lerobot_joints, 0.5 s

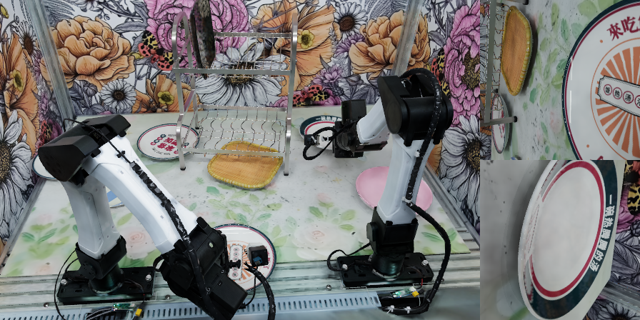R joints 2 95 37 22 5 -87, 420 -302 78, 82 -5 -58, 58 -4 82, 31. L joints -123 94 51 -67 -59 -37, 9 55 117, 81 -32 -49, -53 -6 -84, 27. Camera -556 42 763, 79 -4 -61, -6 -100 -1
{"right_j1.pos": 2.3, "right_j2.pos": 94.9, "right_j3.pos": 37.4, "right_j4.pos": 22.3, "right_j5.pos": 4.6, "right_j6.pos": -86.5, "right_grip.pos": 33, "left_j1.pos": -123.3, "left_j2.pos": 93.7, "left_j3.pos": 51.2, "left_j4.pos": -67.0, "left_j5.pos": -58.6, "left_j6.pos": -37.3, "left_grip.pos": 29}

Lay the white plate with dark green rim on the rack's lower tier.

{"right_j1.pos": 2.3, "right_j2.pos": 94.9, "right_j3.pos": 37.4, "right_j4.pos": 22.3, "right_j5.pos": 4.6, "right_j6.pos": -86.5, "right_grip.pos": 32, "left_j1.pos": -132.3, "left_j2.pos": 102.5, "left_j3.pos": 56.6, "left_j4.pos": -73.5, "left_j5.pos": -50.5, "left_j6.pos": -42.1, "left_grip.pos": 30}
